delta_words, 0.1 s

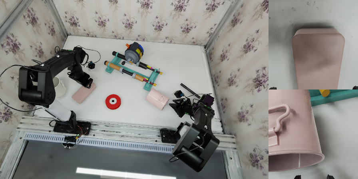R 247 780 354, -54 59 60, 72 -3 69, 27. L -298 762 475, 1 100 -1, 84 -1 -55, 84. Camera 839, 2 87 50, 100 -2 0

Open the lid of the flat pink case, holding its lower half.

R left 1 up 2 away 3 ccw 5 tipleft 2 open 4 L tipaway 0
